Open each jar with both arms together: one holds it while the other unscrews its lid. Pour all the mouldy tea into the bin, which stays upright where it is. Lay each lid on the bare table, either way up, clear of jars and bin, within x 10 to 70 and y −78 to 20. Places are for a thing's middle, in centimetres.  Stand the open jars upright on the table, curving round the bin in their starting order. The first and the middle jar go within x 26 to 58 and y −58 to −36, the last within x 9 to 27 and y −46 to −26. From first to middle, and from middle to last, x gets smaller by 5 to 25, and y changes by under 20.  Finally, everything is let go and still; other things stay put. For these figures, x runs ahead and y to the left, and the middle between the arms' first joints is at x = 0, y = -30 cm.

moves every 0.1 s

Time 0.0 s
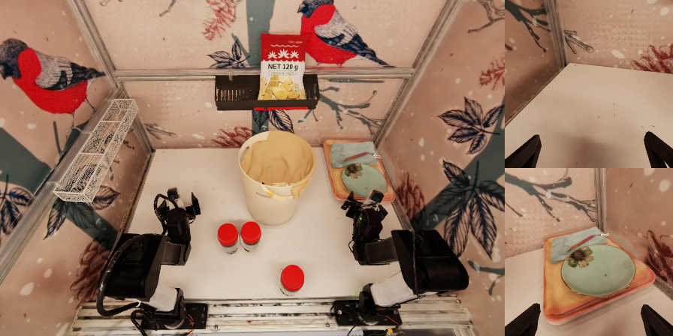C550 R605692371538517591591509460094 L427693372471521593596503529095

L513493495498506499500
L525486491496512498500
L545473482494521496500
L561470477490528494500
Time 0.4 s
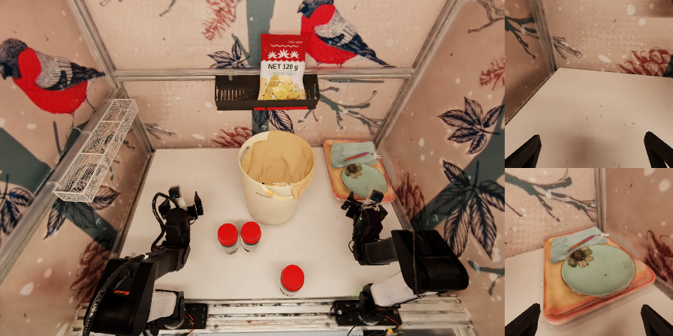C550 R605692371538517591591509460094 L432686370480521596598501520095

L570477472484533495500
L573483470480535497500
L573494462477536501500
L572501454476537504500
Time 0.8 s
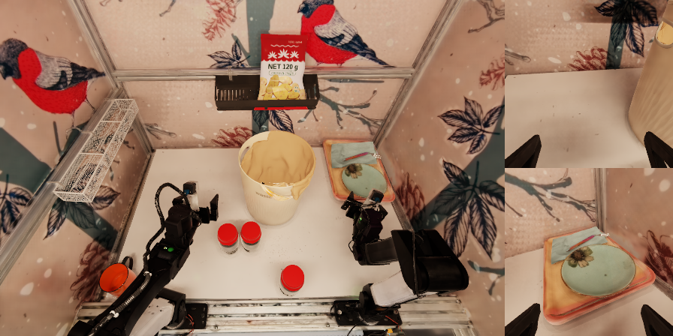C550 R605692371538517591591509460094 L458672360520530593598497480095

L569506447478537508500
L566506443480537511500
L563507439483537515500
L560506438485537517500
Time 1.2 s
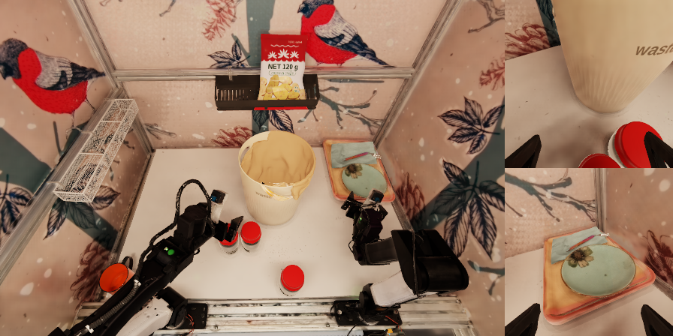C550 R605692371538517591591509460094 L482672343551548571582498443095

L556507437488536518500
L553508438489536520500
L550509438490535520500
L549508438491535520500
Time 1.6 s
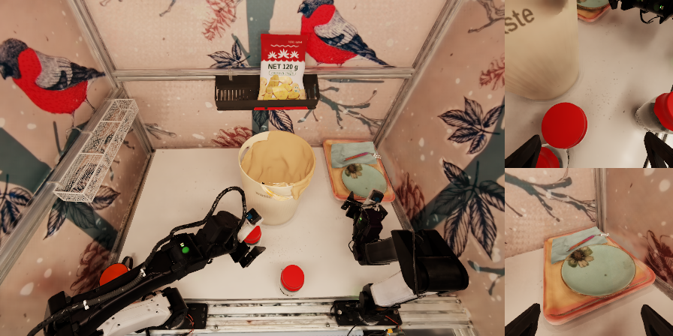C550 R605692371538517591591509460094 L502675322563567540552502415095

L549506438492534519500
L549506439493534518500
L540504449494528515500
L530502460495523512500
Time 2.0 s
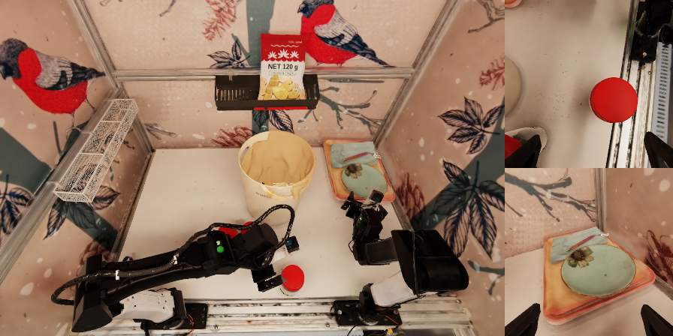C550 R605692371538517591591509460094 L518678304558581512520501402095

L514499477497514507500
L505496488499508503500
L499496495500504501500
L500495497
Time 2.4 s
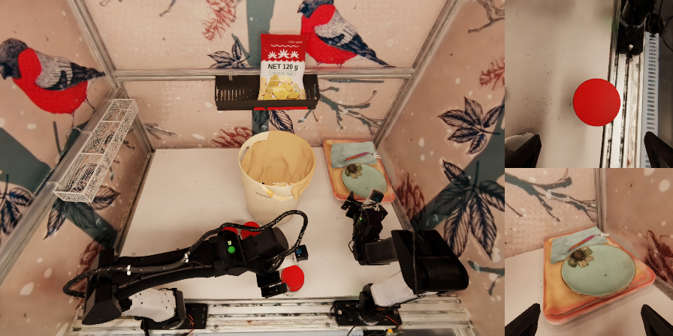C550 R605692371538517591591509460094 L520679300555584507512500401095

L501494498
L502494498
L502493498
L502494499
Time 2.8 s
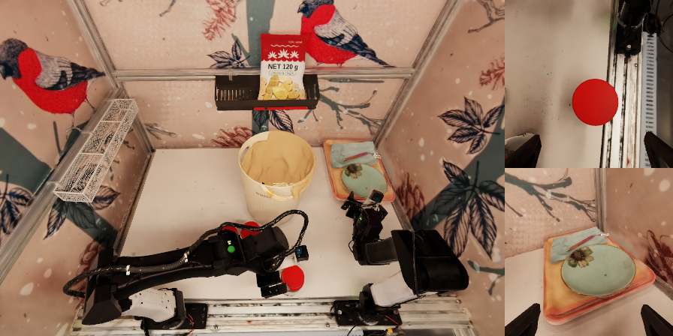C550 R605692371538517591591509460094 L520678300555583506511500401095

L501497499
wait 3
L507503500
L514506500
L522514500
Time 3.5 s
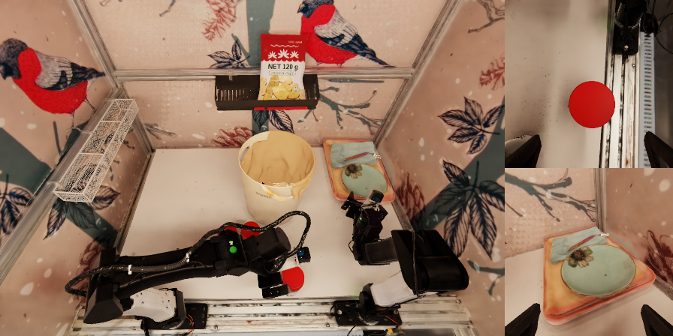C550 R605692371538517591591509460094 L522679299554584505509500400095

L527519502
L524521504
L519521506501497498500
L514522506501497498500
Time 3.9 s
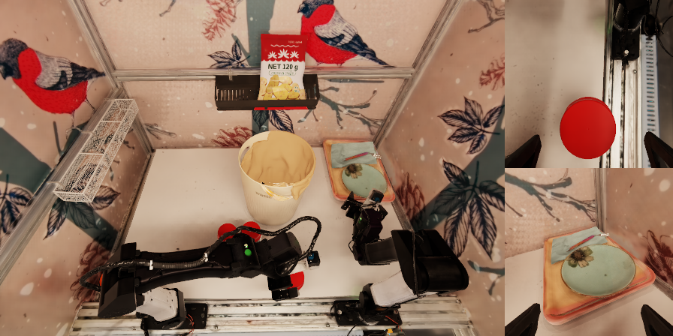C550 R605692371538517591591509460094 L528684298555584503507499400095

L510526505500497499500
L507525504500497499500
L506521504500497499500
L504514504501497499500
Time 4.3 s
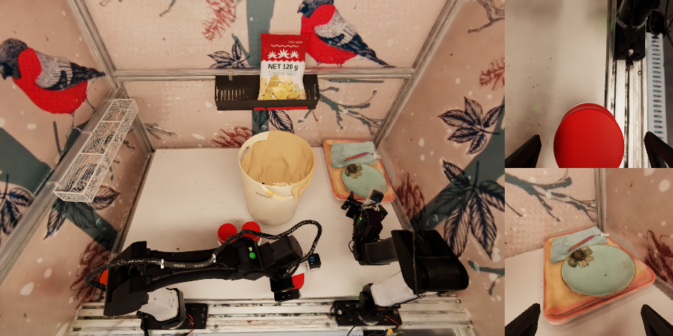C550 R605692371538517591591509460094 L530689299555583503508499400095

L503510504501497500500
L501509503
L500510503
L500510503
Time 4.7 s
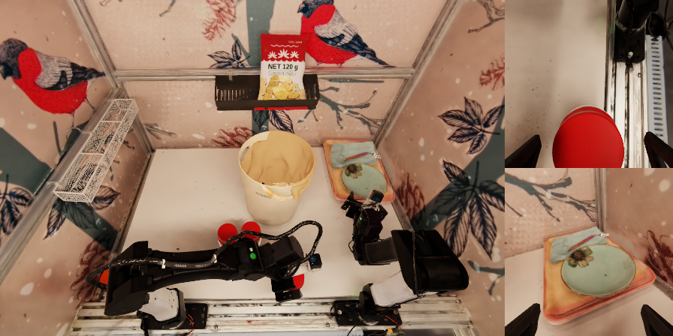C550 R605692371538517591591509460094 L531689299556583504508499400095

L499509503
L499508502
L498506502
L500503501
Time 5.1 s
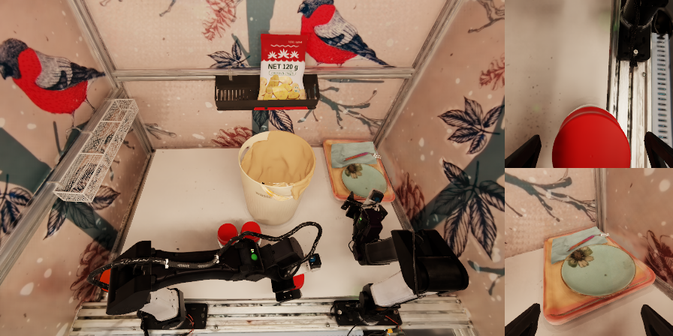C550 R605692371538517591591509460094 L531691299555583505510499400095

hold
hold
hold
hold
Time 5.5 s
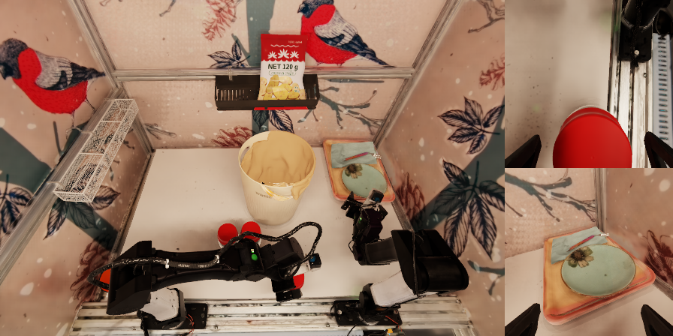C550 R605692371538517591591509460094 L531691300555583505510500401095

L499500500500500500460
L499500501500500500460
R488495494499492498500 L499500501500500500460
R476490487497484495500 L499500501500500500460
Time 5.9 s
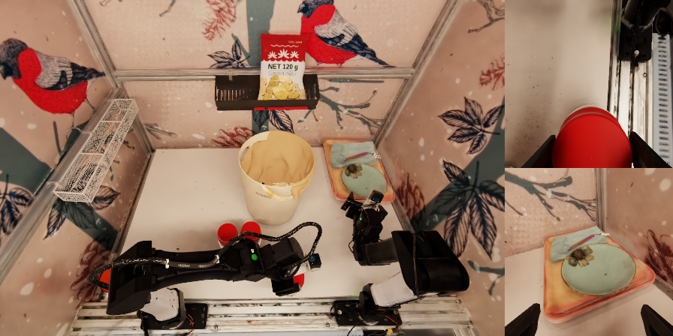C550 R605692370536518592592508462094 L531692300555583505510500401065

R456480476495471491500 L499500501500500500460
R440474471493460488500 L499500501500500500460
R429479466489452485500 L492488504498507500490
R424494463483448483500 L485475508496514501490
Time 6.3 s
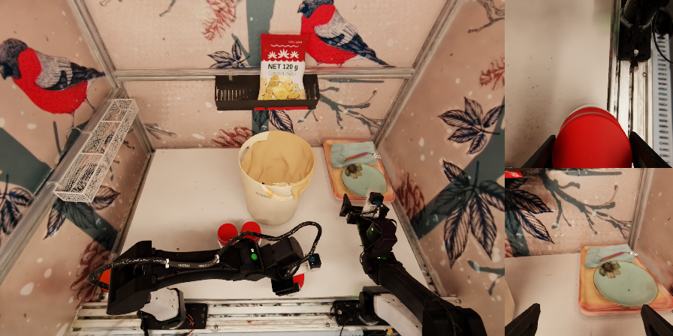C550 R590676361505510599600498495094 L530691300555584504508499400065

R422505459479445482500 L475455512501526497490
R421502455480443483500 L470436511506535492490
R423499448482442485500 L469424505511543486490
R426495441485441487500 L468422499514548484490
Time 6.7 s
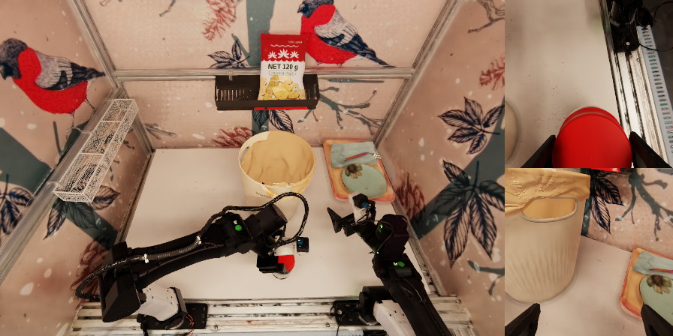C550 R569670350458525588587485546094 L522676309559581494484505401065

R431490434489440490500 L468427496515550484490
R434485429492438493500 L466432493516550484490
R438484426493438495500 L470443489513545486490
R441482424494439498500 L475455486509539489490
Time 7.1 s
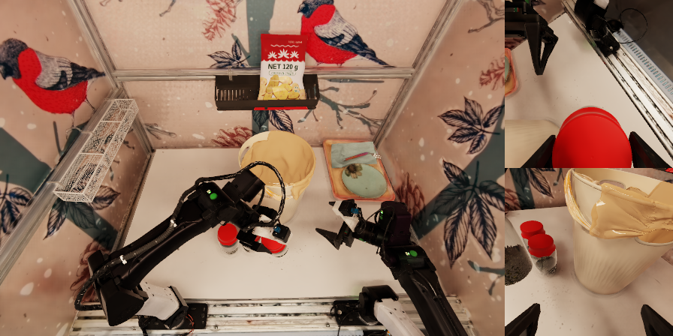C550 R550664333421536549547483587094 L513655314565574484450527418065

R443484428496445500500 L484475482503528493490
R445486432497451501500 L489487481499519496490
R447495450498466501500 L493492481497512497490
R450502469499479502500 L497491486497507496490
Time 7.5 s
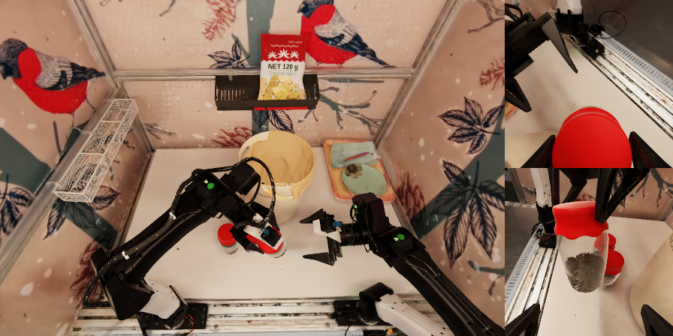C550 R532663315408539503498487599094 L510653312563574476437530428065

R455506488500492502500 L499489489497505496490
R458509501 L500489491497504496490
R463508508500505502500 L500490492497503497490
R466506511500506502500 L500492495498501497490
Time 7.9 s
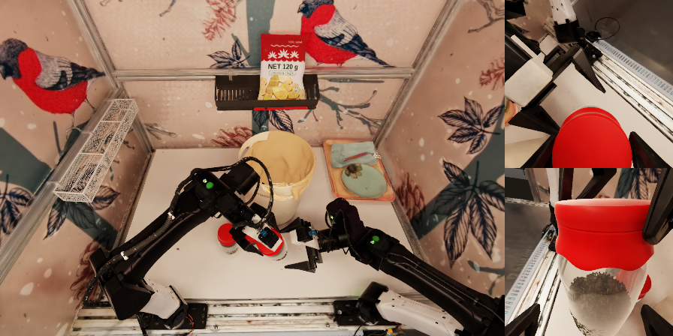C550 R518668311409540496490488599094 L510651310564572472435530430065

R474502511501506503500 L500496498
R479500509501505503500
R488497506501504503500
R493496504500503502500
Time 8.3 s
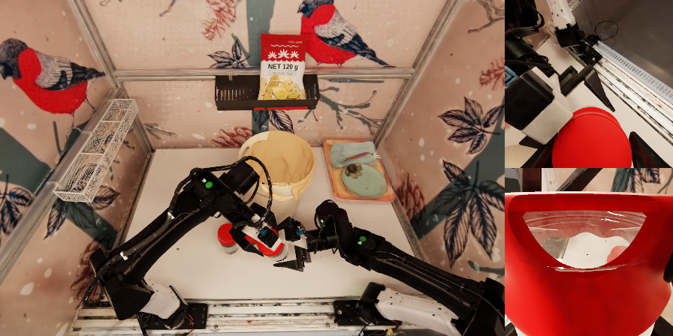C550 R513670313408539499494487599094 L510651310564571471435530430065

R497496502
R498498501
R499498500
R499498499
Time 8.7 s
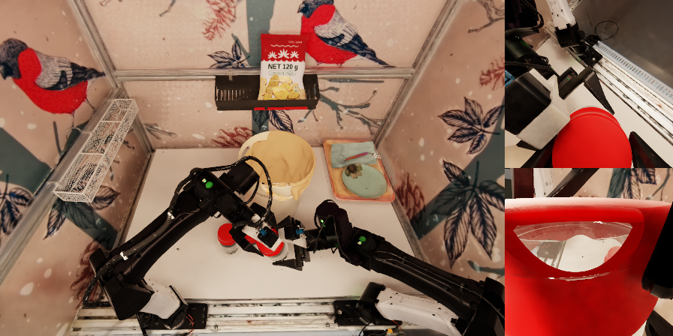C550 R512669314408539501495487599094 L510651310564571471435530430065

R499498499
hold
hold
hold
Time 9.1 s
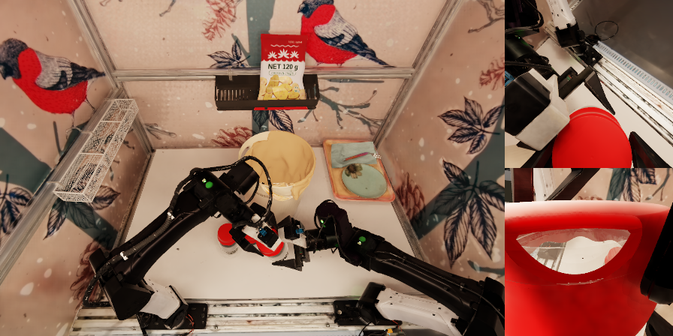C550 R512669314408539501495488599094 L510650310565571471436530430065

R500499500501500501460
R500500500501499501460
R500500500501500500460
R500499501501500500460 L500501498
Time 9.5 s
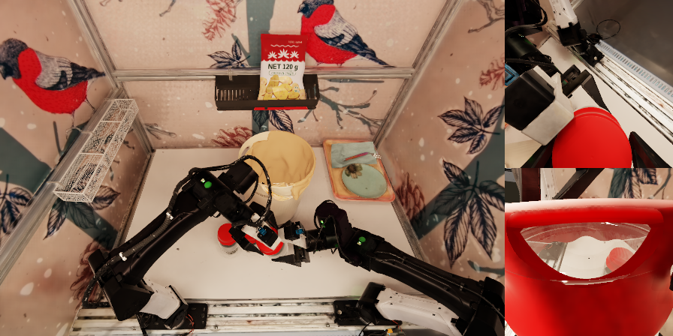C550 R512669313408538500495488599069 L510650310565571472436531429065

R500499501501500500460 L500501498
R501499501501500500460 L500501498
R500499501 L500501499497493499490
R500499501 L500501499494486498490
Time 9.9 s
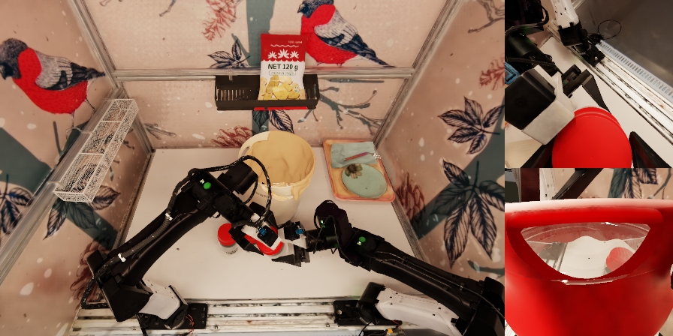C550 R512669313408539500495488599069 L510650310567570474439531427065

L500501501490473496490
L501500502487464496490
R500497501 L502498504484456495490
R500496502 L503496507482450494490
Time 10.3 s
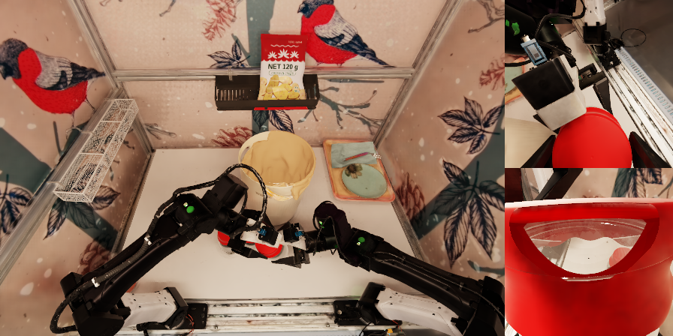C550 R512670312408539498492487599069 L510651309577564491467527410065

R501497504 L502497509480447493490
R501497505 L501498510479444493490
R501498506500503501490 L500499511479445493490
R501499506500504500490 L499500512479446492490
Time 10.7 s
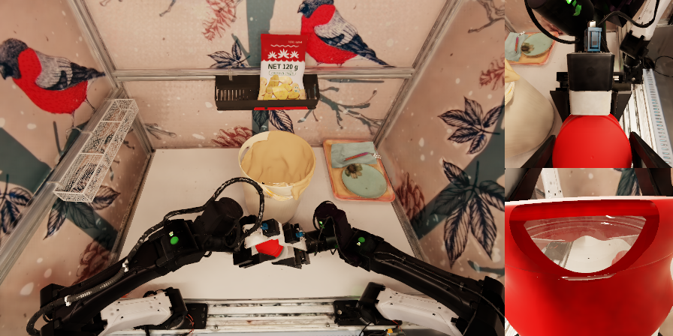C550 R511669311408538496490487599069 L510650309579560517510514402065

R501499507500504500490 L499500512481451492490
R501500507499504500490 L498501511483455493490
R501501506499504499490 L497499510486461494490
R501501505499503499490 L496498508488466495490
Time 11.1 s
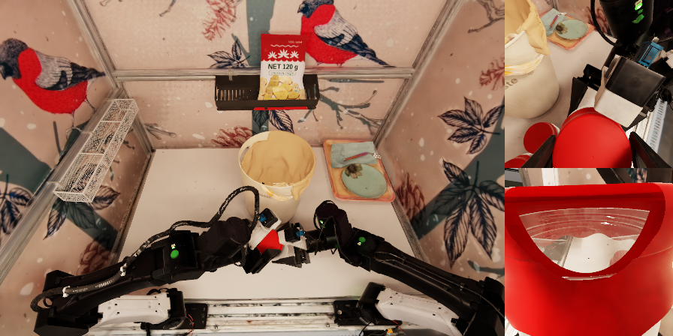C550 R512669312407538497492487599069 L510649311569558542555496416065

R500501503 L495494505491475497490
L495491502493481498490
L492487499496489500490
L490484497497494501490
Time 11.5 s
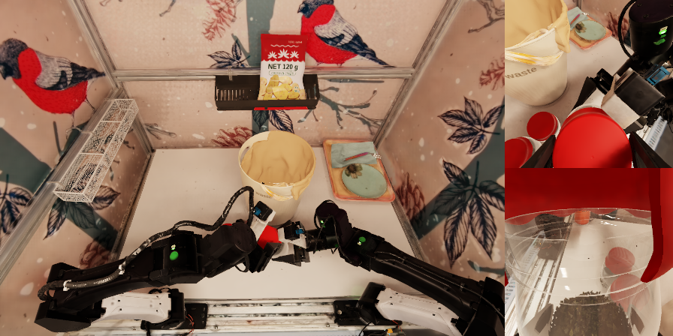C550 R512669314408539501496488599069 L508644311563559551568489428065

R499499497 L488485497499497502490
R499499495501497501490 L486487497500498502490
R498499490501494501490 L490491501501497502490
R497499489501493501490 L493493503502497501490
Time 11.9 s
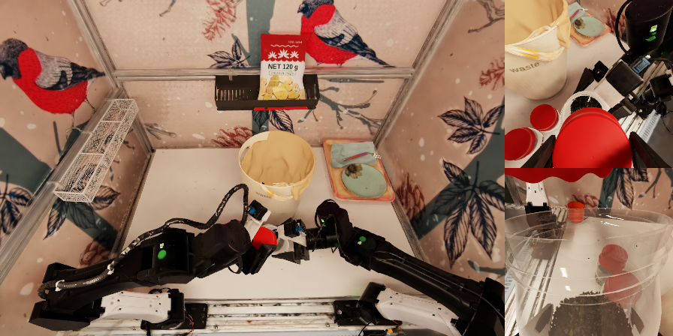C550 R512669316408539505500488599069 L505642309563561548568487428065

R498499490500494501490 L497494505503497500490
R498499491500495501490 L499494505503497500490
R499500492500495501490 L500494505503497499490
R499500494501497500490 L500494506503497499490
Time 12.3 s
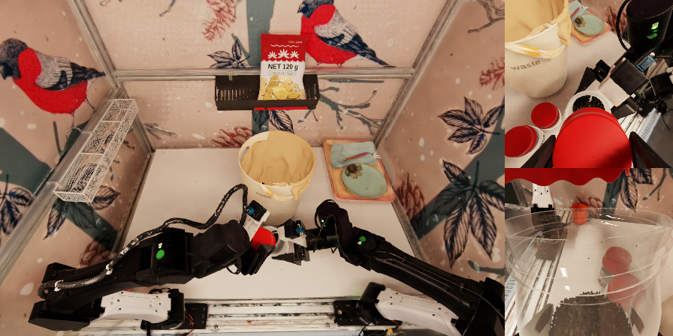C550 R512669315408538502497488599069 L504642309562562548568488428065

R499501496 L501493506503497499490
R500501498 L501494506503497499490
L501496505502498500490
L501499503
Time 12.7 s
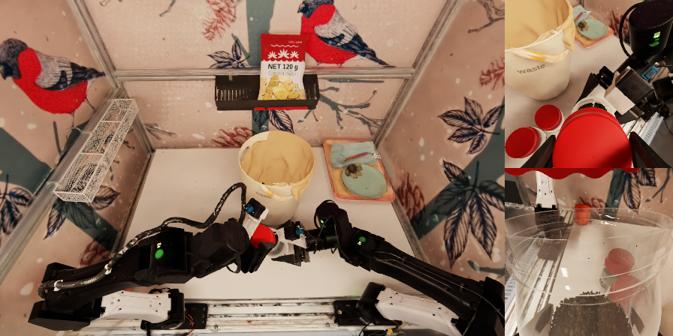C550 R512669313407538500495487599069 L504640310561561550569489429065

L502500501
hold
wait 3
L490499510500497500490
L479499521501494501490
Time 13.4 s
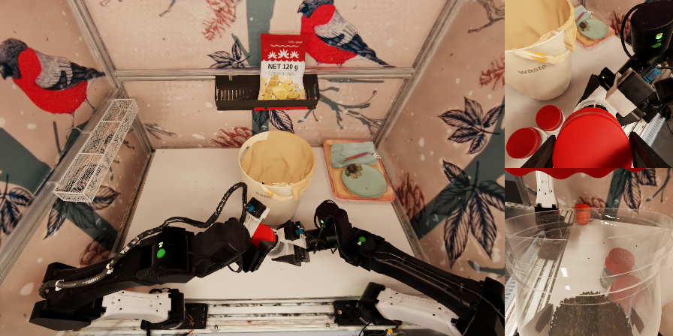C550 R512669313408538500495487599069 L503640312560561552571489431065

R501487507502500502490 L461503537501490503490
R501473513505500505490 L449508546500488505490
R501447522511499510490 L446526546497490507490
R501428529515499513490 L451543541494494509490
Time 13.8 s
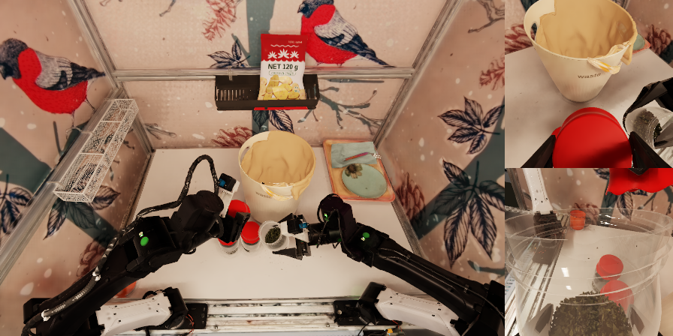C550 R512660318406533504498481598069 L485641330545561565585492449065

R501421532517497515490 L460557536492498509490
R501423532517496514490 L467556535492500506490
R501431536517496512490 L471554535494501504490
R501433541518496512490 L472552537495501503490
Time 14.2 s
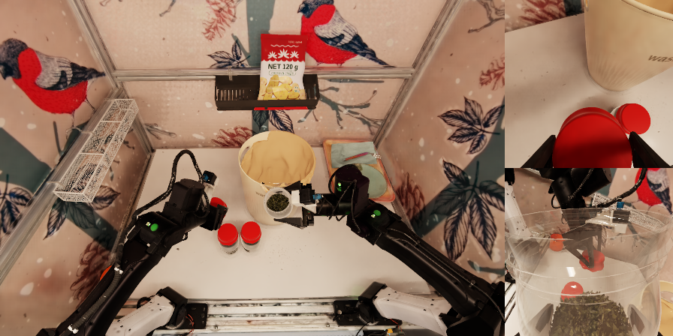C550 R513635331402518509502464593069 L468660343530572563592495461065

R501439551520496510490 L474554539495501503490
R501446558521496509490 L474554540495500502490
R501461566522496507490 L475552539496500502490
R502475571523495505490 L476549537497499502490
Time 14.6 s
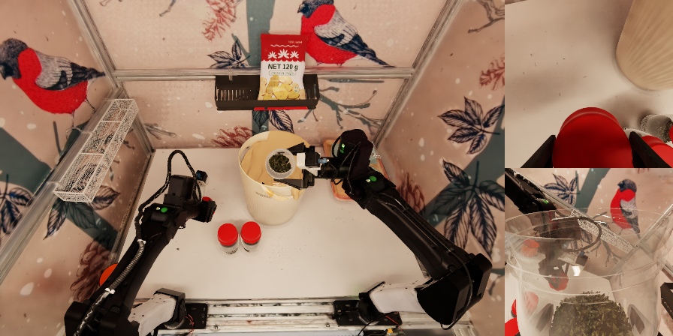C550 R513619352401507511506447584069 L457679355521579557595497469065

R503491575523494504490 L477546535499499502490
R503500576524494503490 L478545534499499501490
R503506575531494503490 L479543531499499501490
R503506575539494503490 L481542529499499501490
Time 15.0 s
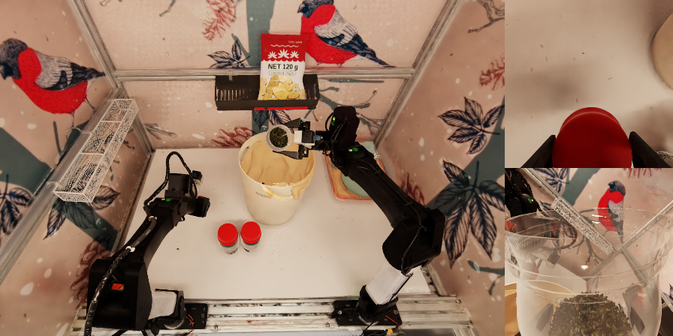C550 R514621379400502509505429570069 L448694366515582555597499475065

R503497564554494504490 L485540524500499501490
R503491553566495504490 L487538521500499500490
R502483532575496505490 L492535515
R502478520580498506490 L494534512500500500490
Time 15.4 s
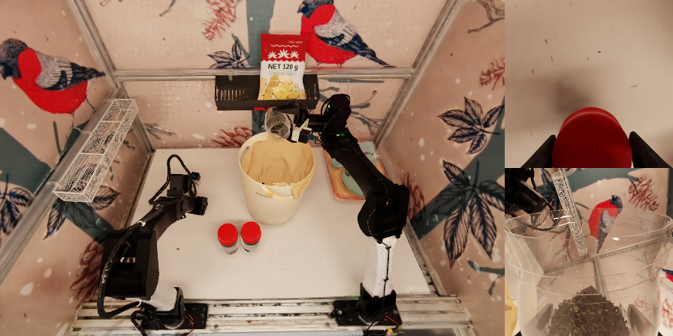C550 R514620396400495503506404527069 L444704372513583554597500477065

R503478507581499507490 L498533507
R505480501582501508490 L500533504
R507484492581503509490 L500528502
R508486485581504510490 L501523500
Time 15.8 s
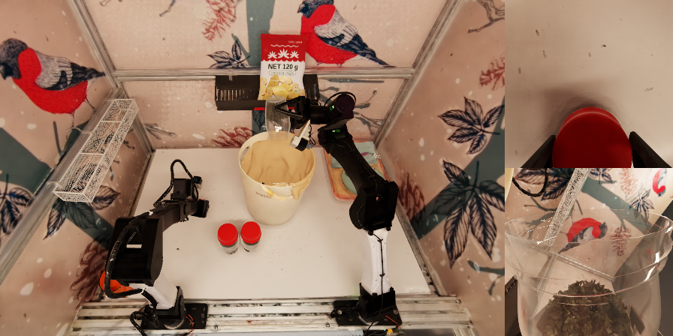C550 R514612395401488493514415450069 L443714375513584553597500477065

R509487476581504512490 L501515500
R509489471581504513490 L501510498
R508493475569504512490 L501508495
R506497480557504510490 L501508493
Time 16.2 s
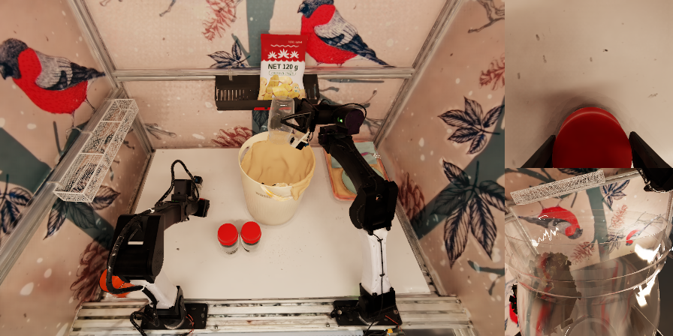C550 R517605384402487482519486403069 L443715377513582556597500477065

R504501491535503507490 L501510492
R502503500519502505490 L501510492498502499490
R501503505507502503490 L501509493
R500504508501502503490 L500505496
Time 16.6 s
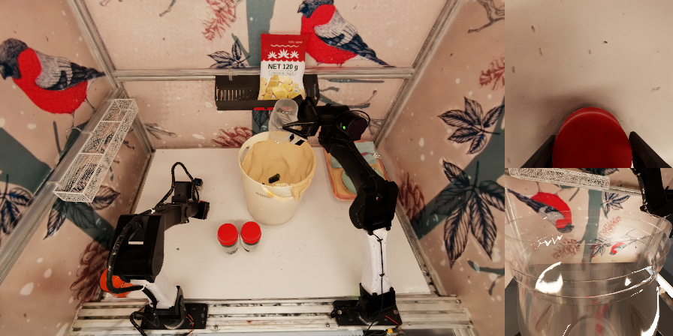C550 R518604380403488480519512403069 L443717375513583554597501477065

R500506511498502502490 L500502499
R500506511496501502490
R500503509496501502490
R500503509496501502490
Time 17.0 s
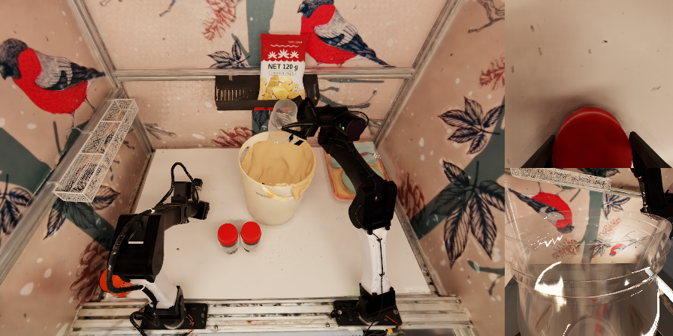C550 R517606381403488480519513403069 L443717375513583554597500476065

R500501507496501502490
R501499505497501502490
R501499504497501501490
R501500504
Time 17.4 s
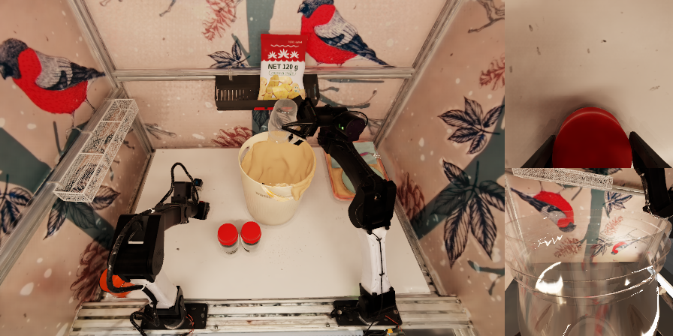C550 R517606382403486481518512402069 L444717375514583554597500476065

R500501503
hold
hold
hold
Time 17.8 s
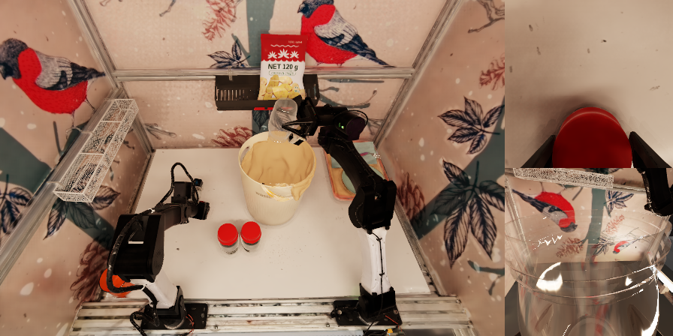C550 R518606383403486481517510402069 L444717375514583554597500476065

hold
R507499503487500499490 L500500499500499500526
R515497506474500498490 L500500499500499500526
R527493511453500496490 L500486498500501501523
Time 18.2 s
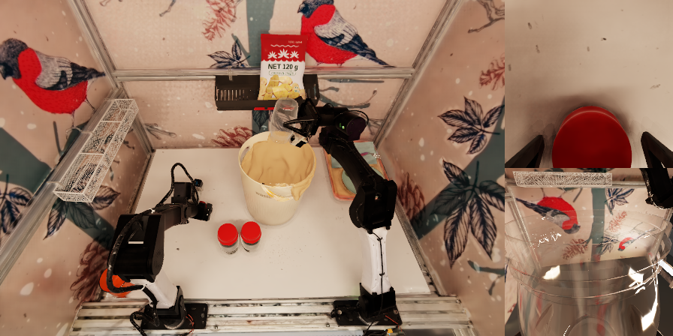C550 R520607385402485484517494402069 L444718375514583554597500476089

R537488513439499495490 L499471498501503502500
R541483511428499495490 L504448492501508502500
R541479507424498496490 L510427490502512501500
R540485507420497499490 L525425479500519498500
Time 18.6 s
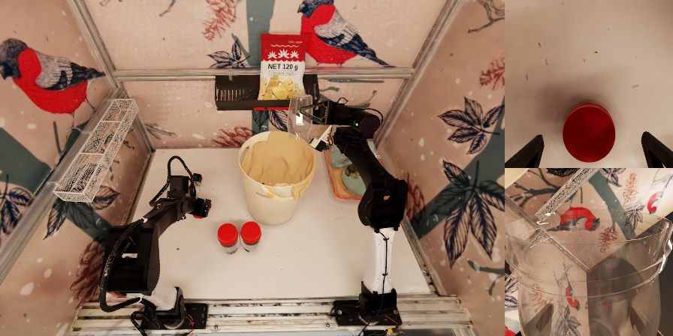C550 R533608394401484498513431428069 L445703374516582555595502470089

R541489507420498502490 L537435466494525495500
R543508514419499507490 L549453452488530494500
R545523520420501511490 L556462445486534493500
R542537524427503516490 L561466440488538493500
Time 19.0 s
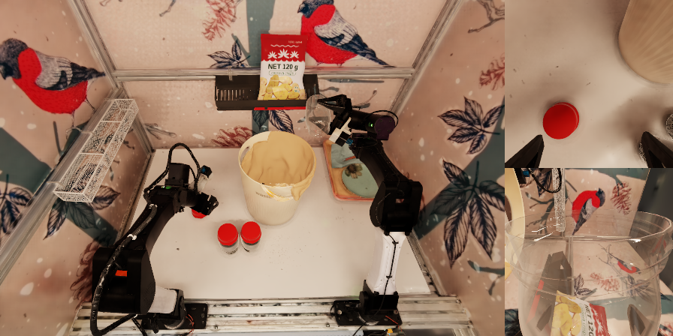C550 R548616402403483516518402500069 L458687365534583544583495445089

R539544526435506518490 L561465439491540494500
R532547523445508519490 L561469439496543496500
R528545521452509519490 L559473441500545498500
R522547517457510518490 L555480444504545500500
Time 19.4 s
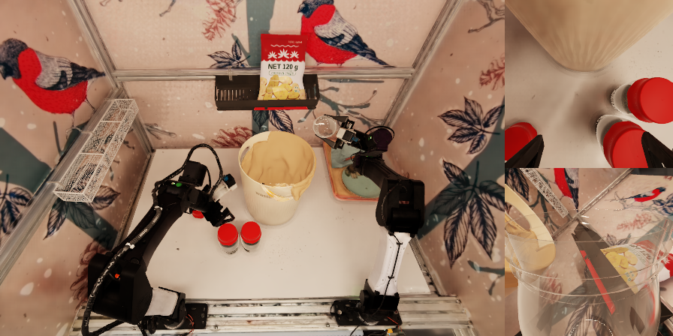C550 R560640413409483538537426556069 L477680350551583522552490415089

R518549516460510516490 L550483448507545501500
R511557513462509513490 L540484458508538501500
R505561510464508511490 L531484467508531500500
R497567506467506509490 L517487479505519499500
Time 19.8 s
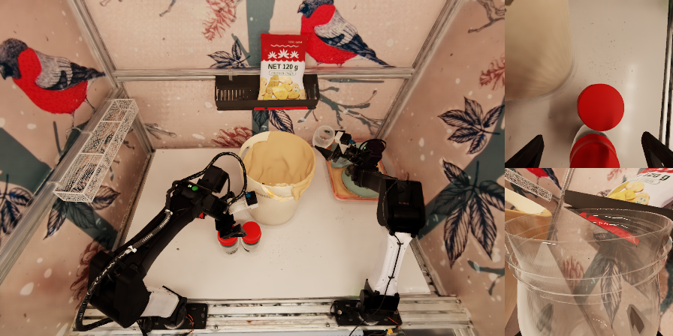C550 R564661417417491555553460575069 L490678338555583507517497402089

R490573503469504507490 L508490487502511499500
R485574500472502506490 L503491491501505499500
R480572497474500505490 L503491493500503499500
R479561495479498504490 L502491494
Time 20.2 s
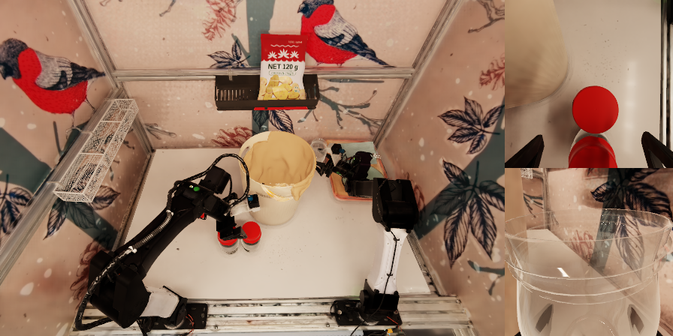C550 R562687418421506561561489579069 L491678337555584506513499401089

R481551495484498504490 L502491494
R484540494490498503490 L502492494
R486534493494497503490 L502494495
R486525493498496503490 L501495497
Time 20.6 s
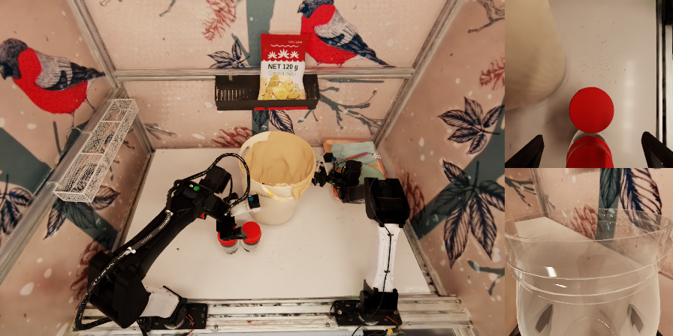C550 R560703418423514562563502578069 L491677336555583505511498401089

R487518493502495502490 L500496498
R488509493505495502490 L500497499
R488503493507494502490
R488498493506494502490
